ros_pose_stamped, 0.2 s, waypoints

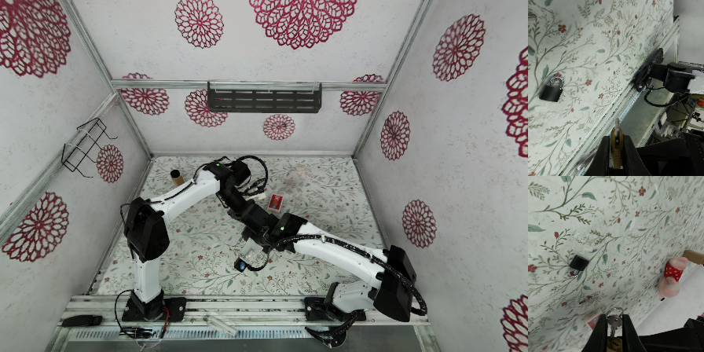R 187 -18 180, 35 40 -85, 41 75 52, 13. L 231 -30 186, -40 -57 -72, -41 -60 69, 11. Camera -135 -57 878, 65 -1 -76, 0 -100 1
right_pose: {position: {x: 0.1875, y: -0.0179, z: 0.1797}, orientation: {x: 0.251, y: 0.928, z: 0.248, w: 0.121}}
right_gripper: {position: 0.0128}
left_pose: {position: {x: 0.2306, y: -0.0301, z: 0.1859}, orientation: {x: 0.886, y: -0.276, z: -0.115, w: 0.356}}
left_gripper: {position: 0.0112}

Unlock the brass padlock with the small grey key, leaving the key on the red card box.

right_pose: {position: {x: 0.1846, y: -0.0160, z: 0.1860}, orientation: {x: 0.249, y: 0.926, z: 0.259, w: 0.117}}
right_gripper: {position: 0.0000}
left_gripper: {position: 0.0000}
